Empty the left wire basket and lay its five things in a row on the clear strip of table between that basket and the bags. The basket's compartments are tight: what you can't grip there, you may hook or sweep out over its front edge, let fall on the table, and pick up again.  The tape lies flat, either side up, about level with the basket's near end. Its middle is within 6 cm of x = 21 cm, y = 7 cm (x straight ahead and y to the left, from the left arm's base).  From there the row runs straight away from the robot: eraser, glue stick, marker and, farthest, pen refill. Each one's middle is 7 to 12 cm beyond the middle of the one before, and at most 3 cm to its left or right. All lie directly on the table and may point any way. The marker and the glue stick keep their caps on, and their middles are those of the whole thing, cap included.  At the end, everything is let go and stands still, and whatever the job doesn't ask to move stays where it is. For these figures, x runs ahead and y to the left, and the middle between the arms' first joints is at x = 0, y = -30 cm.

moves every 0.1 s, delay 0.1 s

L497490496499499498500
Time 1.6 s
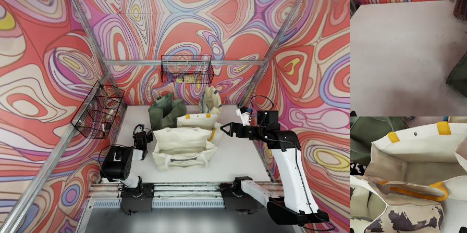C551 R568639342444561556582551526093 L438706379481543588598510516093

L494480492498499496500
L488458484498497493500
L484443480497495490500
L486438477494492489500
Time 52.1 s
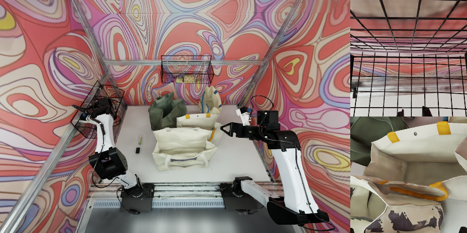C551 R568639342444561556582551526093 L383659354432573504501495600013

L502504501
L502503500
L502502500
L502502499
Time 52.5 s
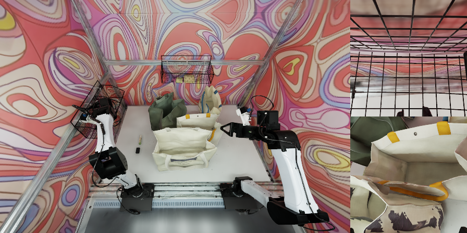C551 R568639342444561556582551526093 L383659355432573504501495600013

L501502499
L501502500
L501502500
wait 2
L502501499500500497500
L504501499500500496500
L509501499500501491500
L513501499499501487500
L516501499500501484500
L518501498500501483500
L519501497500500483500
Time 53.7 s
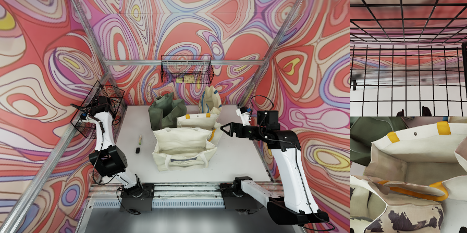C551 R568639342444561556582551526093 L385659356439579504502496600013

L519501496500500482500
L515501495500499486500
L512500495500499490500
L509500495500499493500
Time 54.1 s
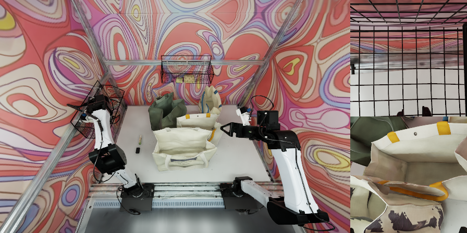C551 R568639342444561556582551526093 L388660356450587505503496600013

L507499495500498495500
L505492495500498498500
L504485496
L505478496500505501500
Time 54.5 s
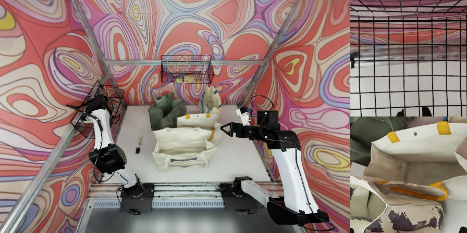C551 R568639342444561556582551526093 L390660356455589505503496600013

L506472496502510504500
L508467494503517507500
L511463493504523507500
L514460492505527508500
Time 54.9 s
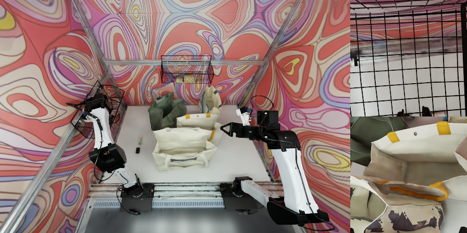C551 R568639342444561556582551526093 L392658355457590506511498599013

L515462493506529508500
L513465495506529509500
L510466498506529509500
L509467499507528509500
